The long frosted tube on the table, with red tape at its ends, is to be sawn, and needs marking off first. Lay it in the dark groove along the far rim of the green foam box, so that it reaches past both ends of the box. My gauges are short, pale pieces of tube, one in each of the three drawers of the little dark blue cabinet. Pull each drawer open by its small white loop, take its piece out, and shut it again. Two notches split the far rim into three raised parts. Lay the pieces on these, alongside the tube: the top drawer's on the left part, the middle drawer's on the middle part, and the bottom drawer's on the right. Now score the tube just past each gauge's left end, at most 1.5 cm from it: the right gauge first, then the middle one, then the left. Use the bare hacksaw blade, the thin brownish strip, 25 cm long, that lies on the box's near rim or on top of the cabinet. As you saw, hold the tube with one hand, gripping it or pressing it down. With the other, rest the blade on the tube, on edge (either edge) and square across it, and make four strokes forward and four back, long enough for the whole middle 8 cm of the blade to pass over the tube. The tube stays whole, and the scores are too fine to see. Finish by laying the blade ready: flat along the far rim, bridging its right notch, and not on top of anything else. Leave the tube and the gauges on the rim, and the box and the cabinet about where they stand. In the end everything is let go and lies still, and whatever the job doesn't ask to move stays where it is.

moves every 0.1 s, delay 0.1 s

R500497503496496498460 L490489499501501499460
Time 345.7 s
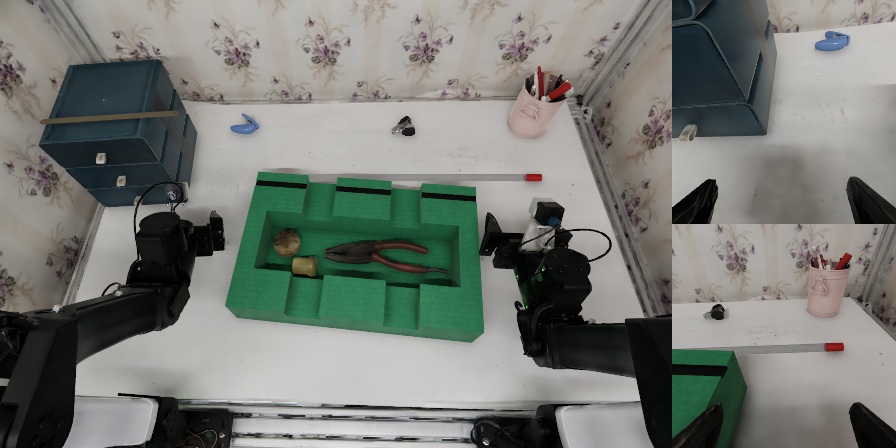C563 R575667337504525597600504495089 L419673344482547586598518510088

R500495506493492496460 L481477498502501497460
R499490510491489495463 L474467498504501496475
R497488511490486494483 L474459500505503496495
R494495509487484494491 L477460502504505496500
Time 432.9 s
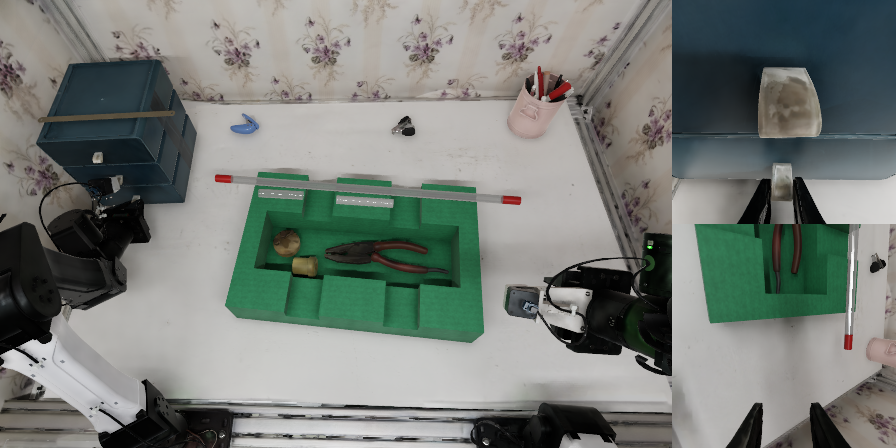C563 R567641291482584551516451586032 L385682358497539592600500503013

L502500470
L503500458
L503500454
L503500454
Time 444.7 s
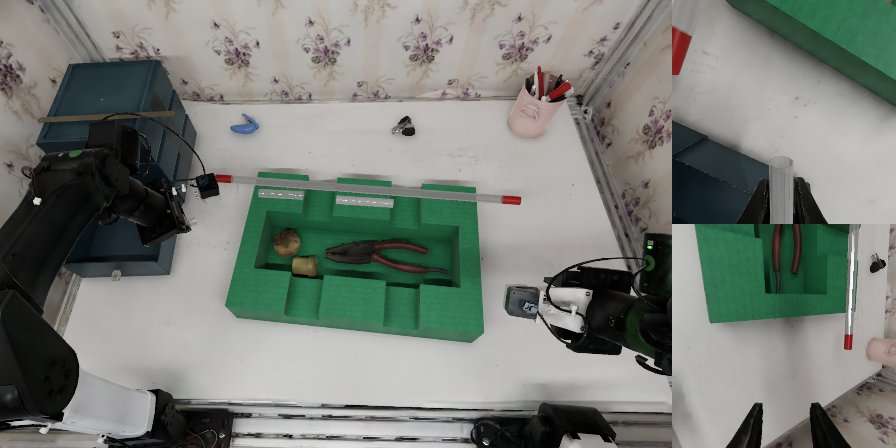C563 R567641291482584551516451586032 L425663331516596523537516408015

L540481520515503501500
L541481520514502500500
L542481519514501499500
L541481519514501499500
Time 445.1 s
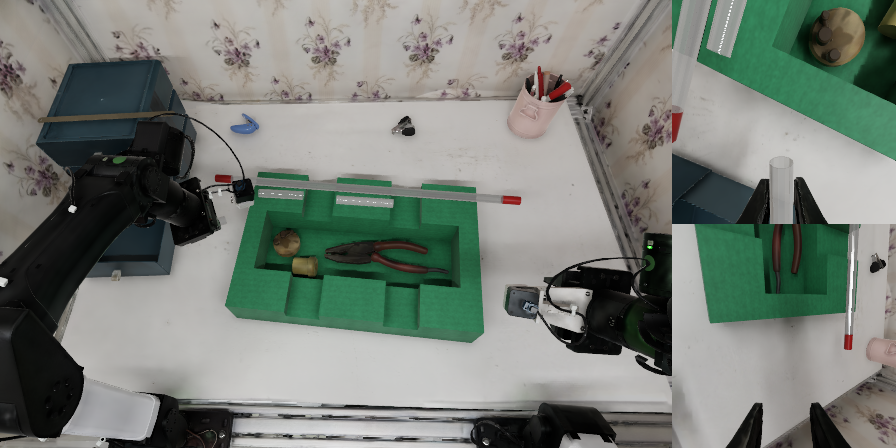C563 R567641291482584551516451586032 L438663332515595526529520407015

L542481519514500498500
L543481519514501498500
L544481519513501497500
L545481520513501497500
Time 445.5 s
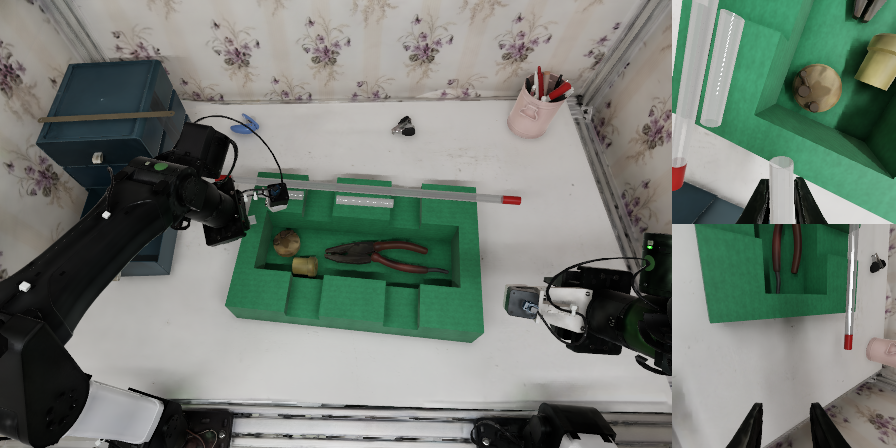C563 R567641291482584551516451586032 L451662332516594529523525406015

L546481522513500496500
L548480525513500496500
L549479526514501496500
L550478526514501495500
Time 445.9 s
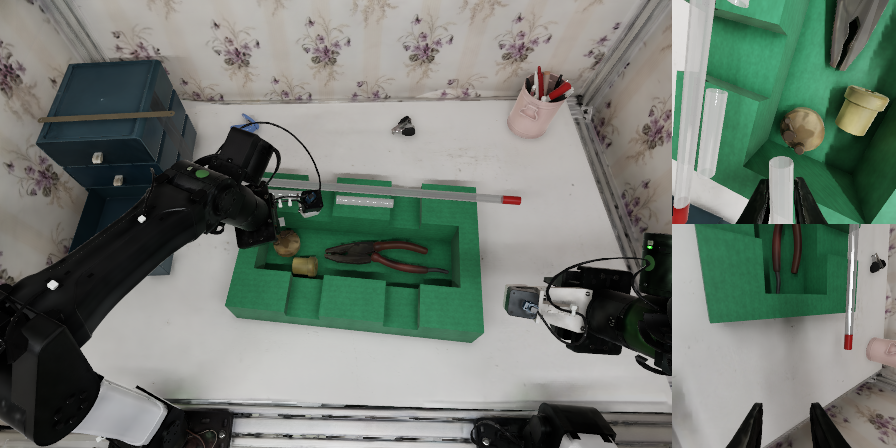C563 R567641291482584551516451586032 L465663331516594532517529406015

L550478524513501495500
L551478524513501495500
L553478524513501494500
L552479523512501494500
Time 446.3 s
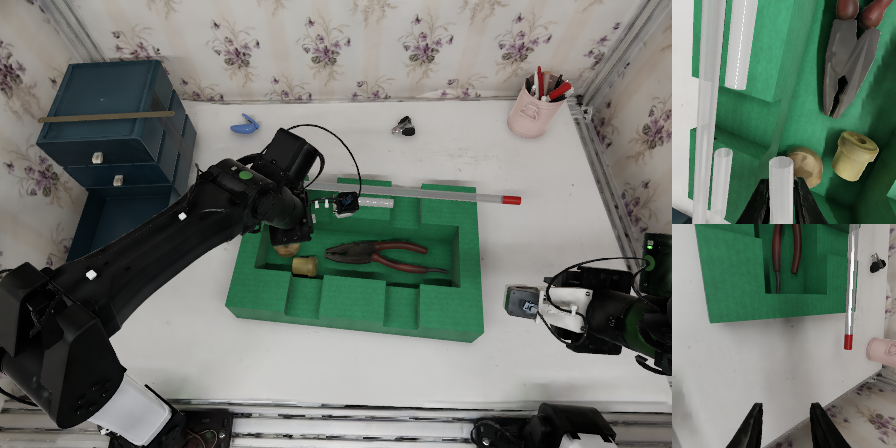C563 R567641291482584551516451586032 L481662333517592535510534407015

L553479522512502494500
L553478521512502494500
L553478520512502493500
L554478519511502493500
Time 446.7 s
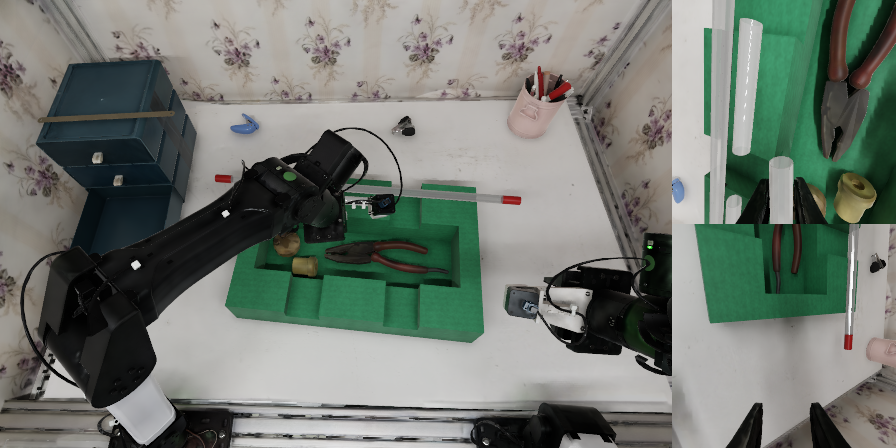C563 R567641291482584551516451586032 L496662334519590538503538408015

L554479519511502493500
L554479519511502494500
L553481516510502494500
L553481515509502495500
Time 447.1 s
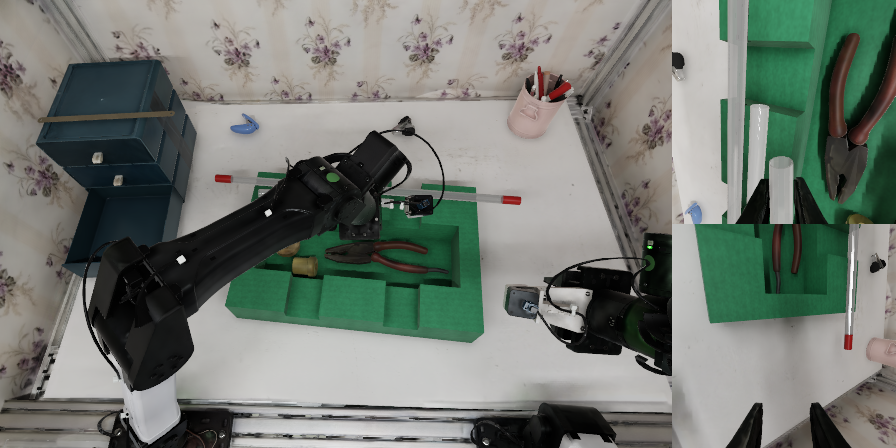C563 R567641291482584551516451586032 L509661336522588542499543410015

L551482514509502495500
L551484514508502495500
L549486513508503495500
L546487512507502495500
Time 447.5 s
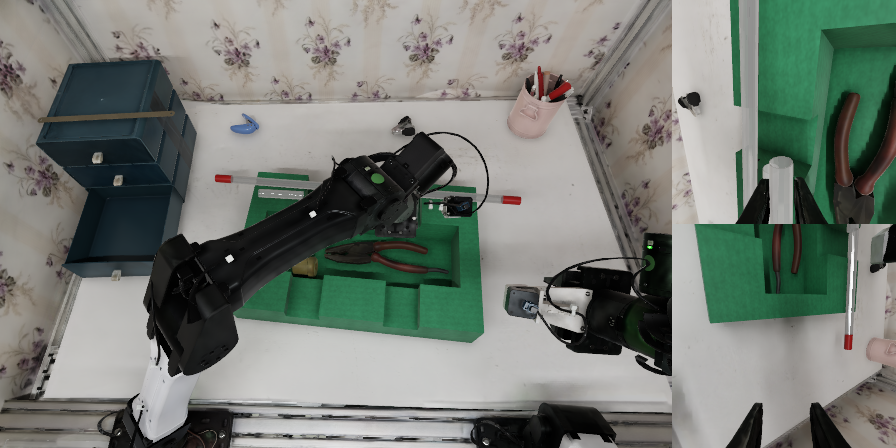C563 R567641291482584551516451586032 L526660337525586545493548412015

L534488510506501495500
L528491511506501495500
L523494511506501495500
L523495514506501495500
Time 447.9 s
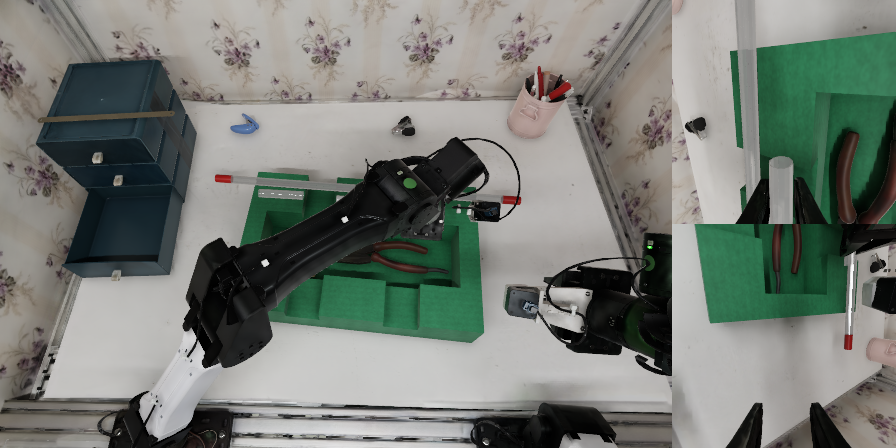C563 R567641291482584551516451586032 L535662337526585546490549414015

L523495513506501495500
L523492512506501494500
L520490511506501494500
L520488510506502494500
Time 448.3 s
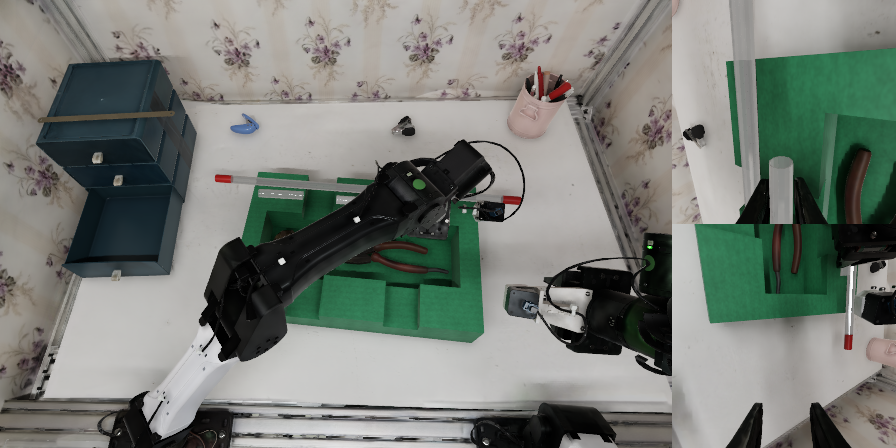C563 R567641291482584551516451586032 L537665339526585546489550414015

L519488510506501494500
L519489511506501494500
L518490510506501494500
L515488509505501494500
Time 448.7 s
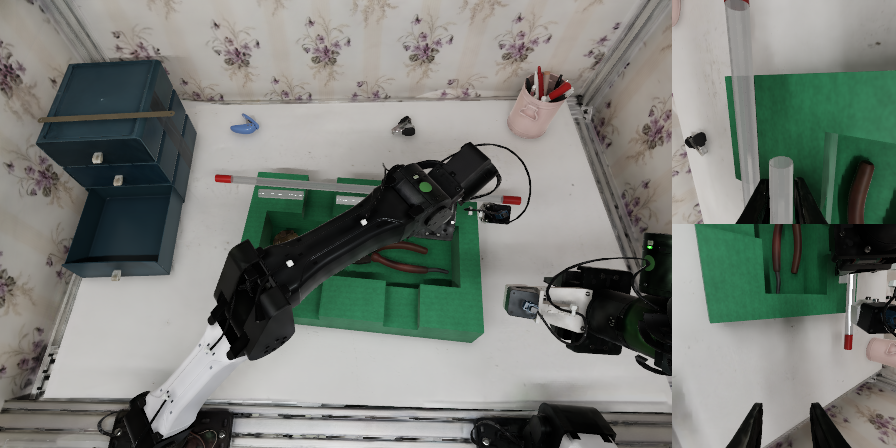C563 R567641291482584551516451586032 L541667339527584546487551415015

L514486508505500494500
L513484509505500493500
L513483509505500493500
L512485508505500493500
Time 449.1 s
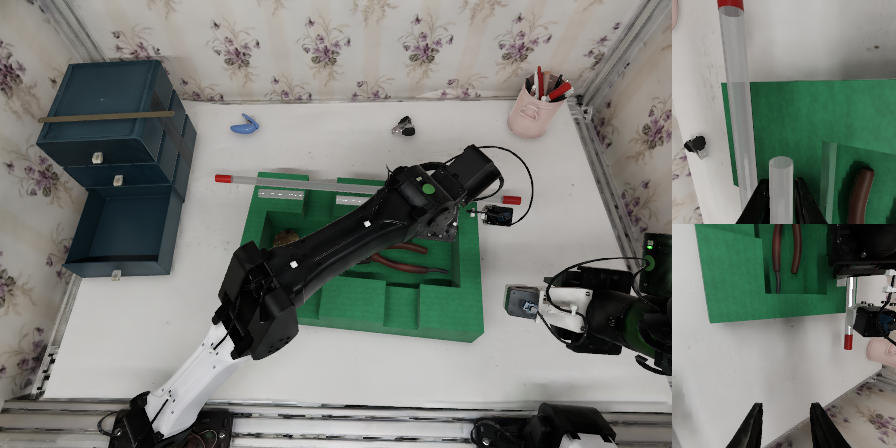C563 R567641291482584551516451586032 L541667339527584546487551415015

L512485508505500493500
L511486508505500494500
L509487507504500495500
L507490505503500496500
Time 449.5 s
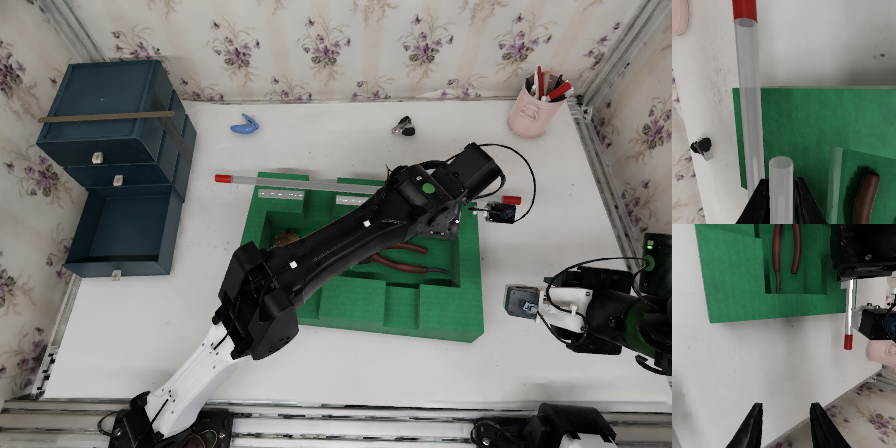C563 R567641291482584551516451586032 L543664341531582549489554417015

L503497502
L500503500
L499504499
L498505498
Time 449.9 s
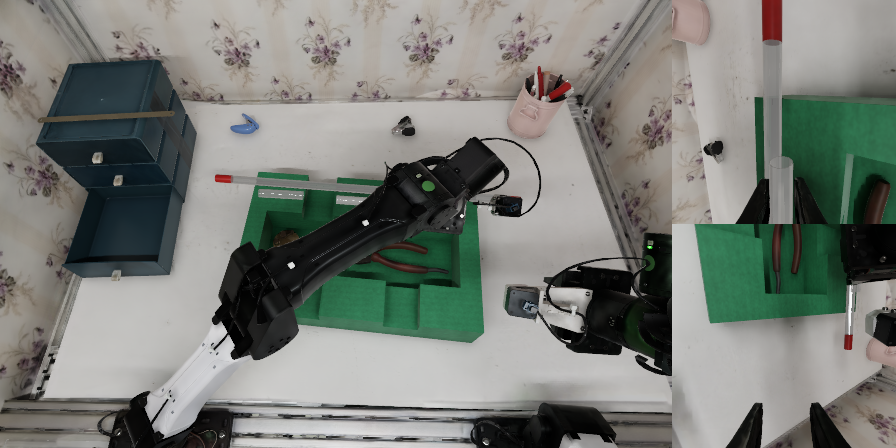C563 R567641291482584551516451586032 L545662342533580550491556418015

L498505498
L497505498
L498503499
L499502499
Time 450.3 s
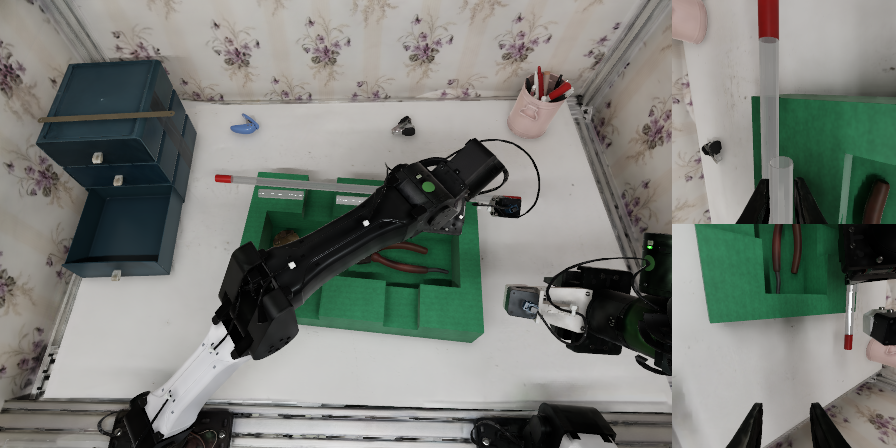C563 R567641291482584551516451586032 L544664341532581550490555417015

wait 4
L501505501
L502512501
L502512501
L501511500
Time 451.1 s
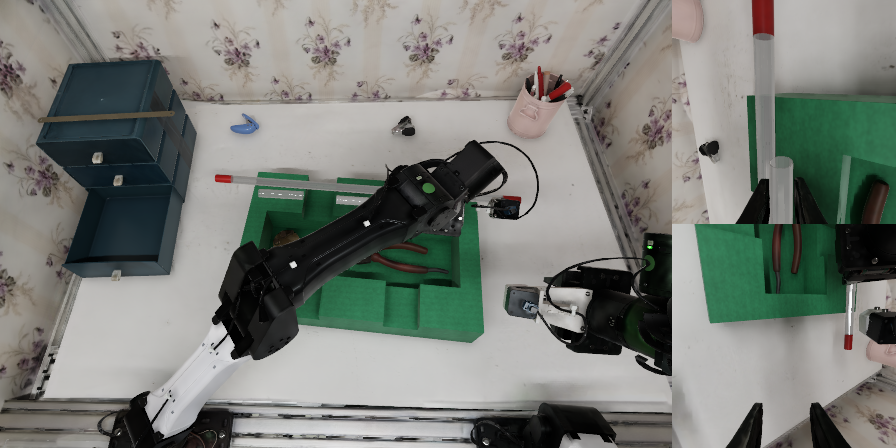C563 R567641291482584551516451586032 L544666341532581549489555417015

L502507501
L502506501
L502504502
L501502501
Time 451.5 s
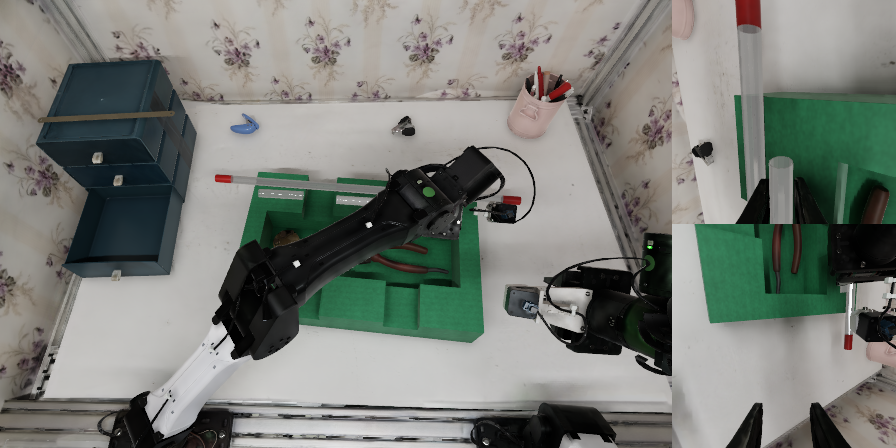C563 R567641291482584551516451586032 L544668341531581549489555417015

L501501501
hold
L501501500500500499514
L500501499500500500511
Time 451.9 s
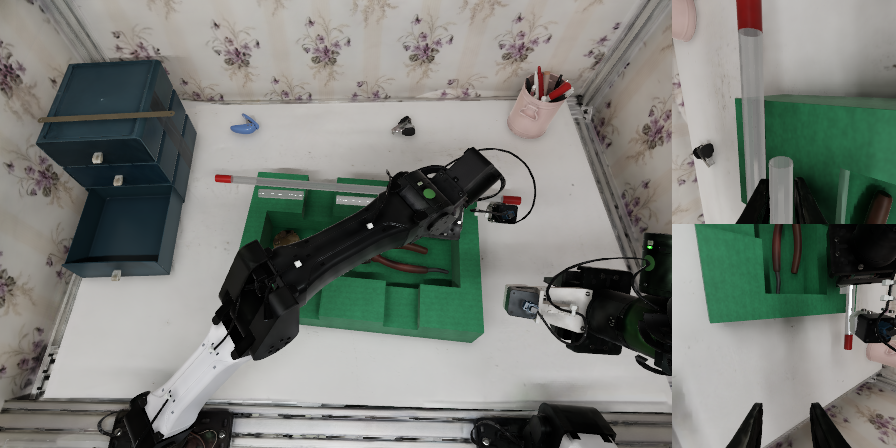C563 R567641291482584551516451586032 L545668342532580551490556418018

L498502498499500500507
L497504495
L498504496
L498504496497500502500
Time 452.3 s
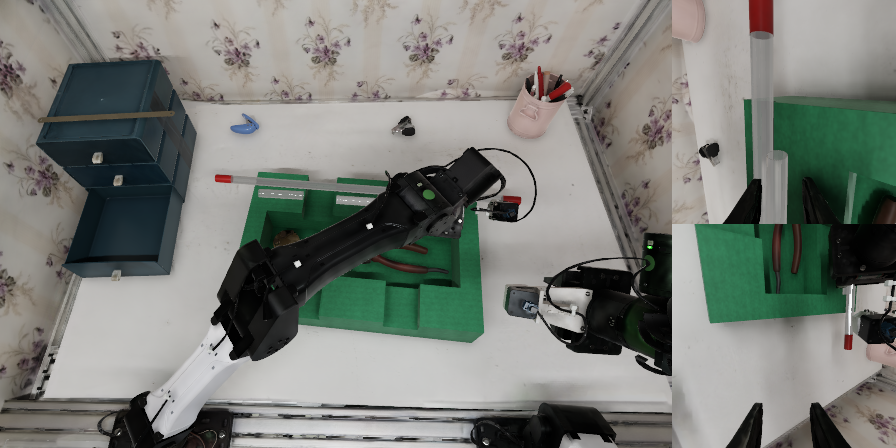C563 R567641291482584551516451586032 L545667343533579552491558419026

L498500496497500502500
L498495496497500501500
L498484498
L500473501
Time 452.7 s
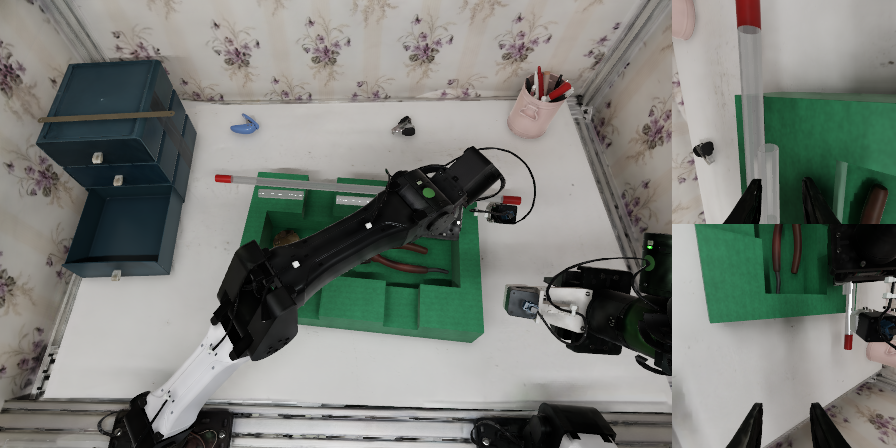C563 R567641291482584551516451586032 L544667341531581549489554417026

L489468499502498497500
L476471495503496496500
L466476492502495496500
L467463499506491488500
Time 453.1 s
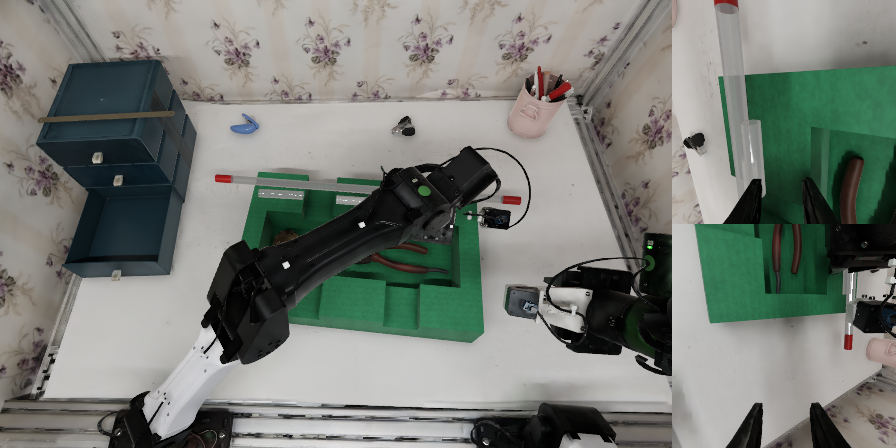C563 R567641291482584551516451586032 L537667336526586545485549414026

L471455507510488482500
L470459508510486481500
L471464509510486481525
L471469508509485481525
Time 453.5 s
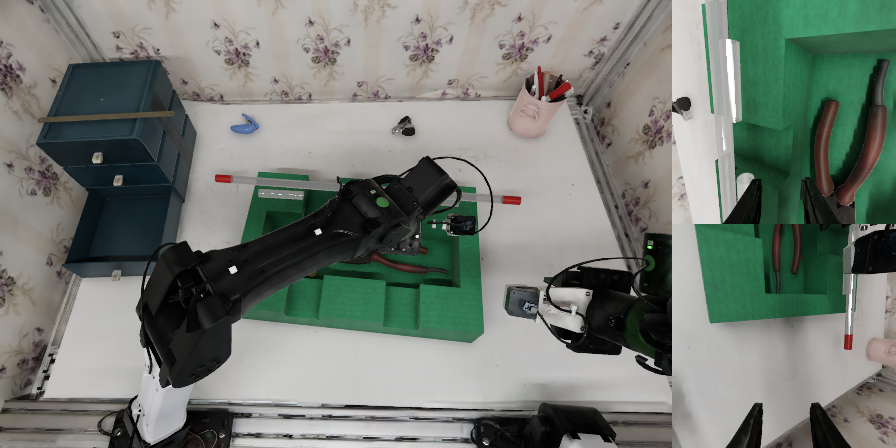C563 R567641291482584551516451586032 L521664331526585547497549413036

L471471508509485481514
L470469508509485481500
L470468508510485481500
L470469507510485482500
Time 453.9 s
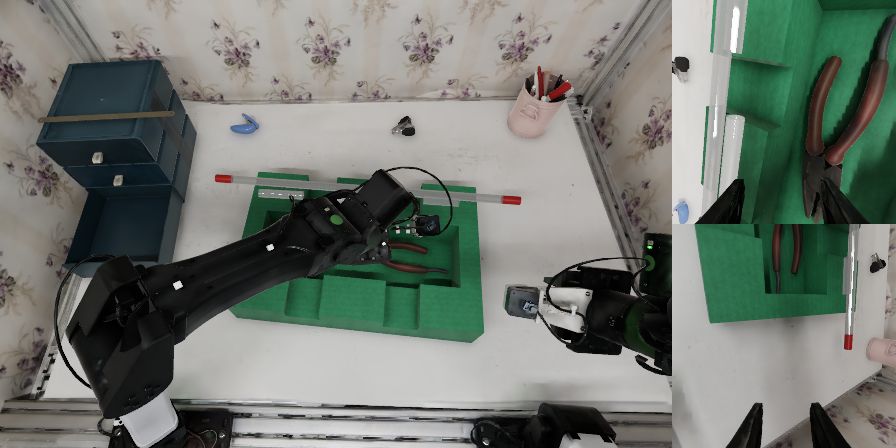C563 R567641291482584551516451586032 L507664328526582550513549414050

L470470507509485482500
L468472507509485482500
L468473507508485483500
L467474505508486484500
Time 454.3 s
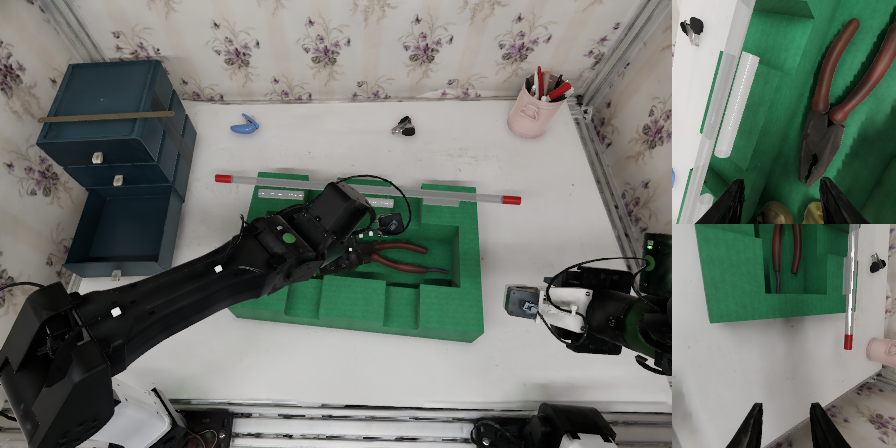C563 R567641291482584551516451586032 L495663326527580554527548416050

L467474505509486484500
L467476504508486484500
L465477504508486484500
L466476504508486484500
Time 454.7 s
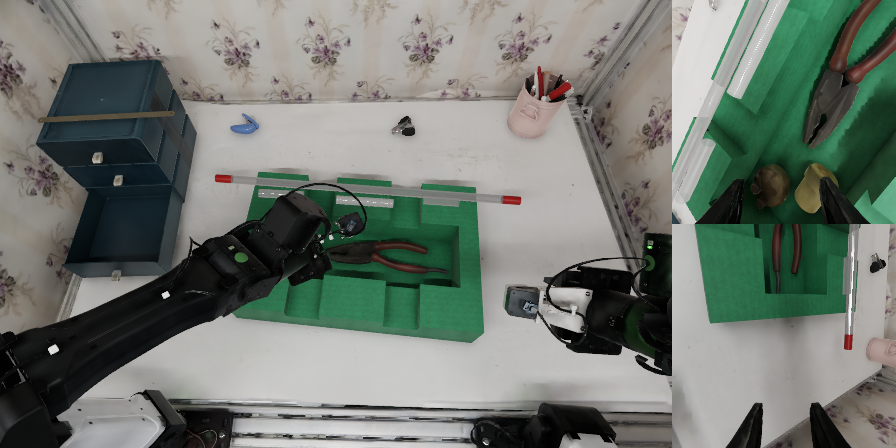C563 R567641291482584551516451586032 L482662323527577558541545421050

L466478503508486485500
L466478503508486486500
L464479503508487486500
L464480502508487487500
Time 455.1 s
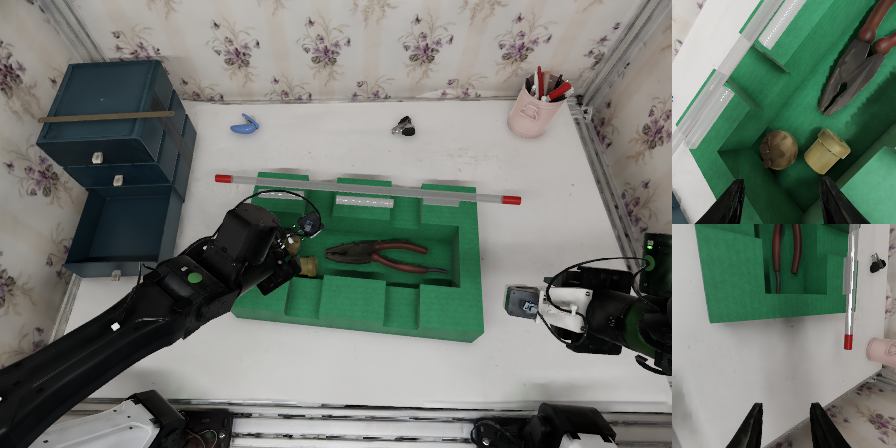C563 R567641291482584551516451586032 L467661320525574562558540429050

L463480501508487487500
L464481500507488487500
L463483500507488488500
L462485498505488489500
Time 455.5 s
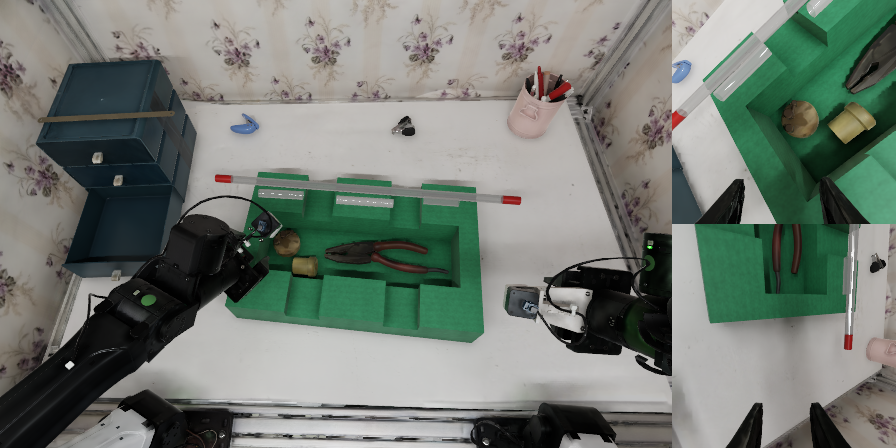C563 R567641291482584551516451586032 L453660318524570567571534439050

L462487496505489490500
L462488495504489490500
L462489494504490490500
L462490494504491491500
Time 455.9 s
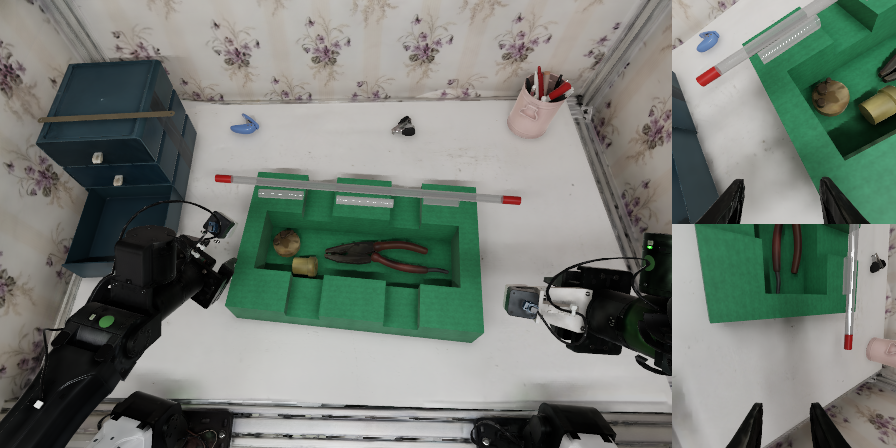C563 R567641291482584551516451586032 L439659315520568570583527450050

L464490494504492492500
L465492493505493492500
L465492493505493493500
L465493493506493493500
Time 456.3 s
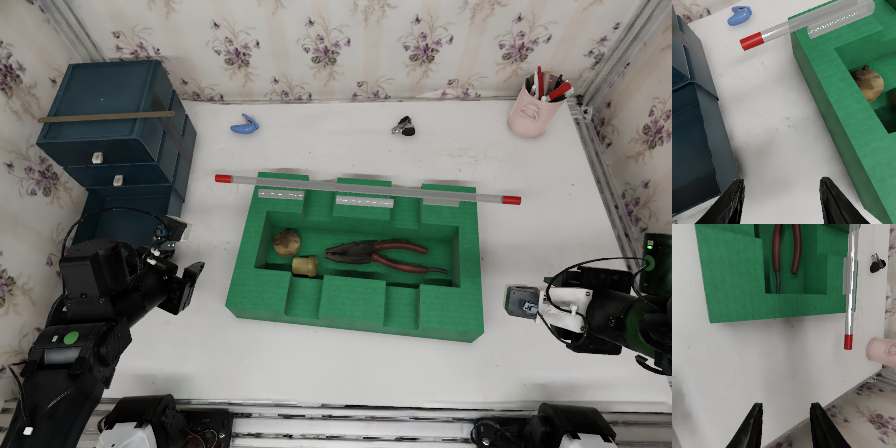C563 R567641291482584551516451586032 L425660312516567573592517464050

L466495493508494494500
L465498492509493495500
L466498493510494496500
L466498494512493497500
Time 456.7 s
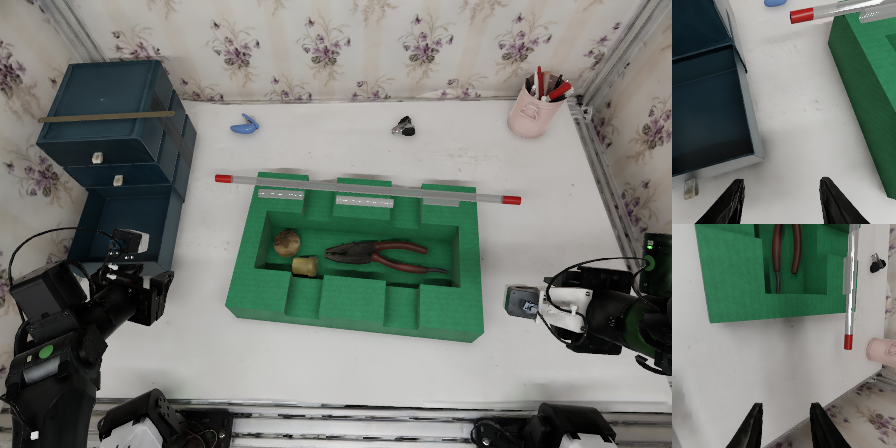C563 R567641291482584551516451586032 L413663308512565575597510476050

L465498496513493498500
L464498497514492500500
L462500500514493501500
L460502503514493502500
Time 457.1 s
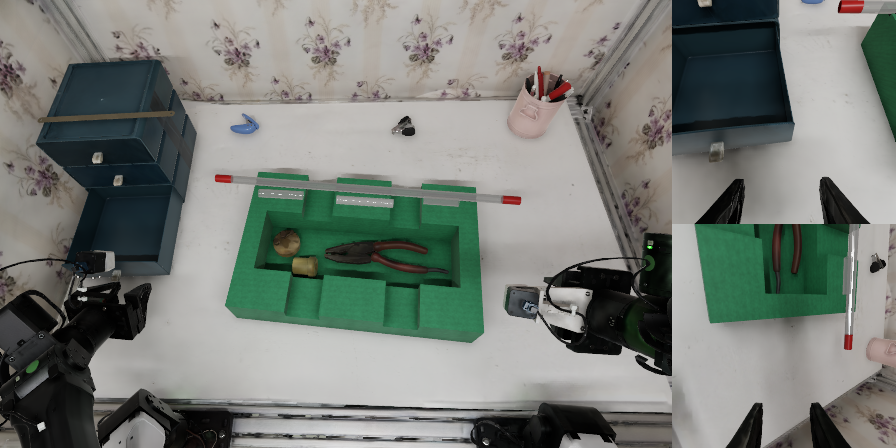C563 R567641291482584551516451586032 L401668304506560580600500493050

L460503504514493504500
L464507512513495506500
L467511519512496509500
L468511523512497511500
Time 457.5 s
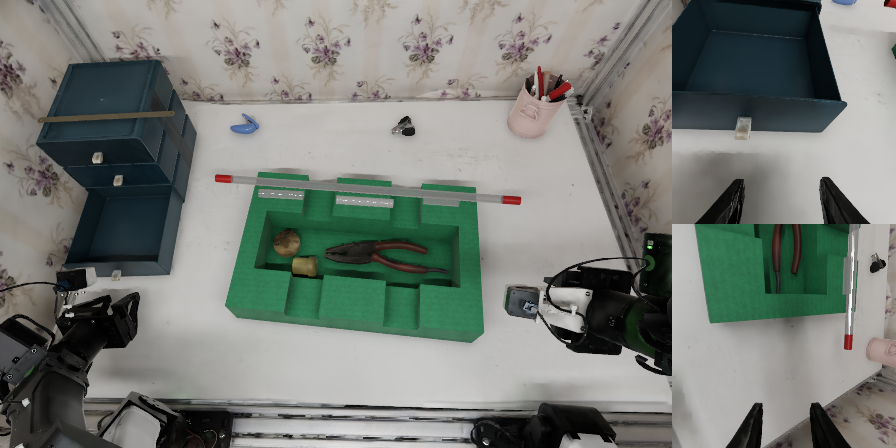C563 R567641291482584551516451586032 L394677303504557582600491501050

L470502534512497512500
L471491546512498514500
L471484552512497515500
L469480554512495514500
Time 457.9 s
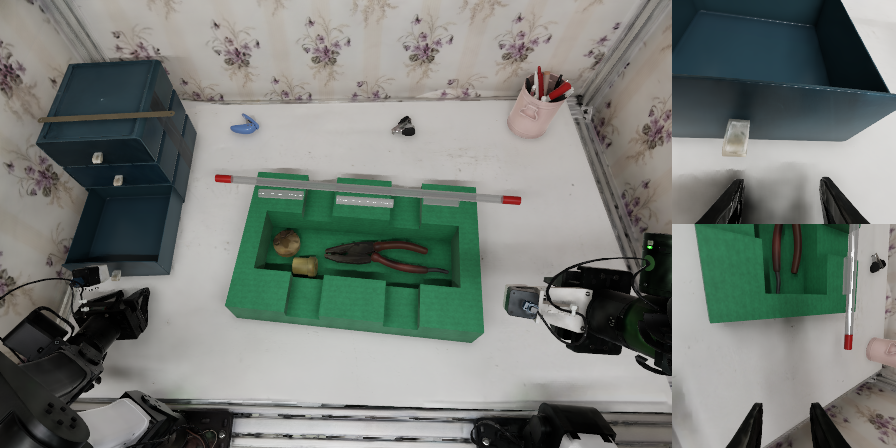C563 R567641291482584551516451586032 L394687312507555583599490499050

L466476556513493513500
L469476556512493511500
L471476556512493510500
L473476557512493509500
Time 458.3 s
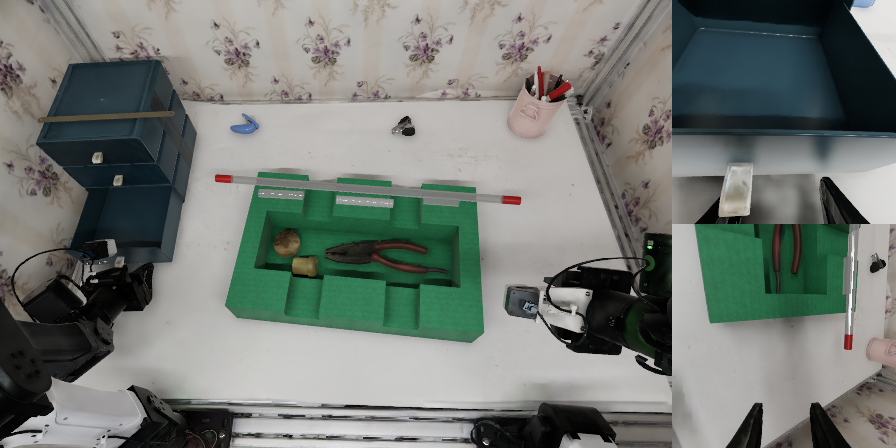C563 R567641291482584551516451586032 L391688324505552585600493499050

L475476556513494509500
L476476556513494508500
L477476553512494508500
L478476549512494507500
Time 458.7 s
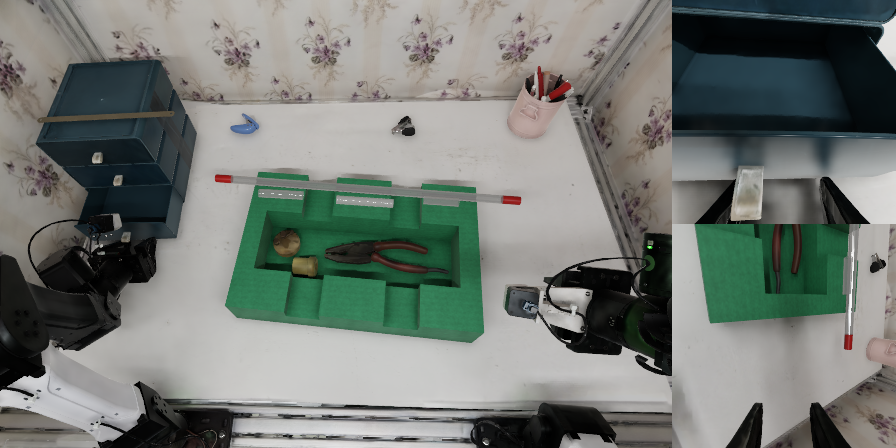C563 R567641291482584551516451586032 L389688341503549587600495500050

L480477540511495507500
L481478535510495507500
L483478531510495506500
L484478530509496506500
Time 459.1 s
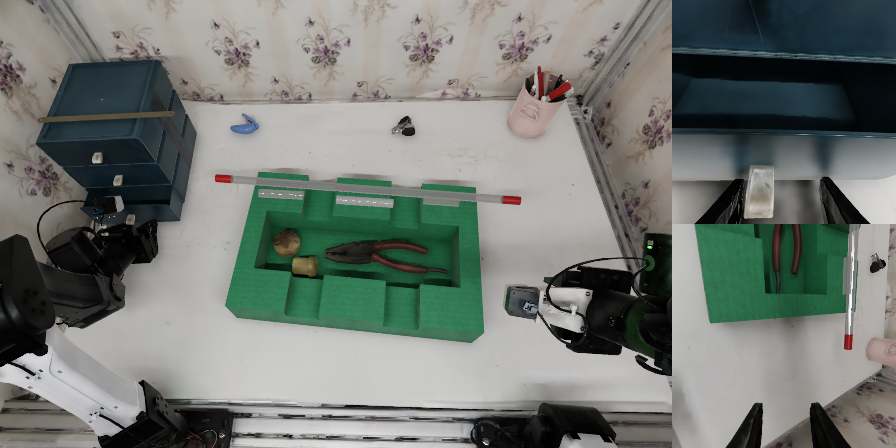C563 R567641291482584551516451586032 L388687349501546589600495501050

L485479524509496506500
L485479522509496506500
L486481520508496506500
L487481522508497506500
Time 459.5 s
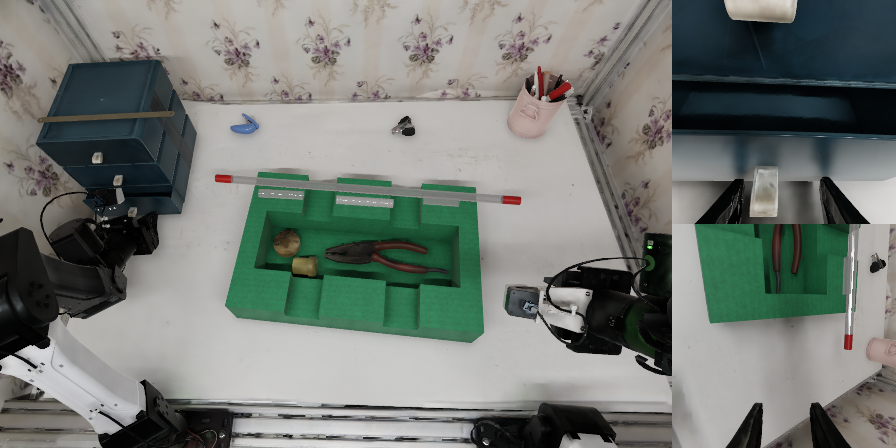C563 R567641291482584551516451586032 L387687353501545589600496502050

L487481522508497506500
L487481522508497505500
L487481521507497505500
L487482518507497505500
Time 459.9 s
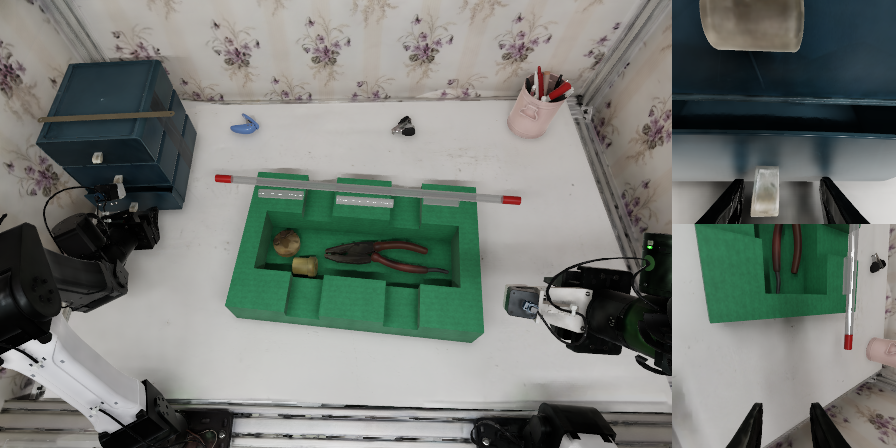C563 R567641291482584551516451586032 L387686356501545589600496501050

L488482515507496505500
L489485512506496505500
L489485511506497505500
L489485511506497505500
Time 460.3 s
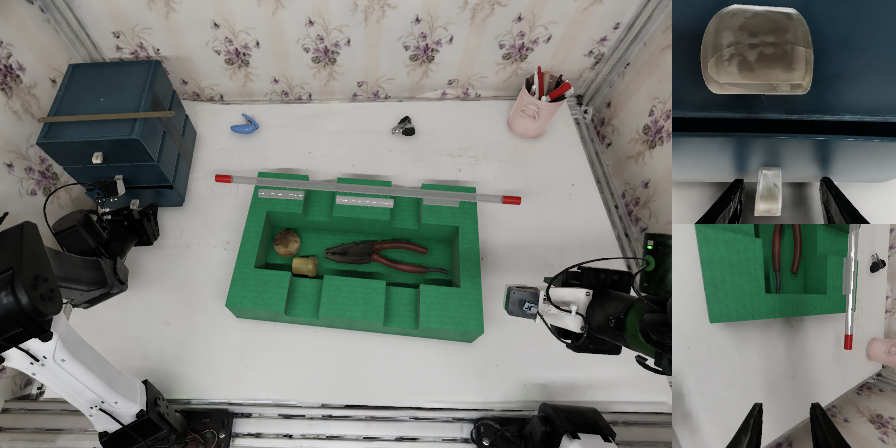C563 R567641291482584551516451586032 L387686357500544590600497502050

L489485511506497504500
L490485510506497504500
L492487508505498503500
L495491505504499502500
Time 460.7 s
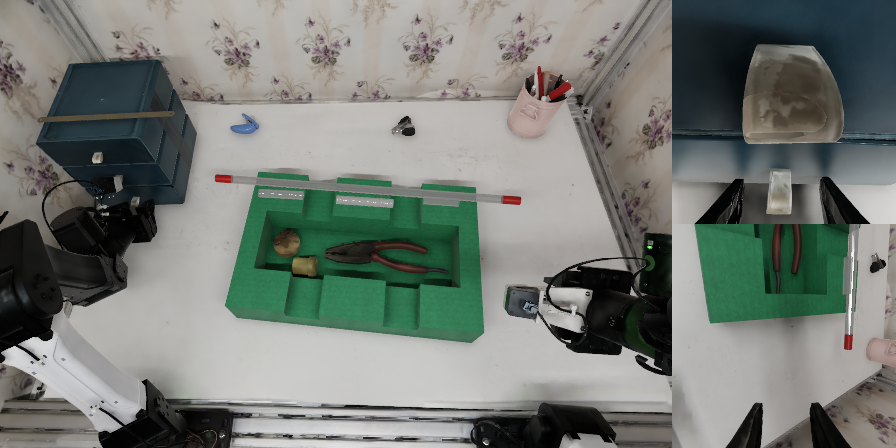C563 R567641291482584551516451586032 L385684359497542591600499504050

L498495502
L499496501
L499497501
L499497501
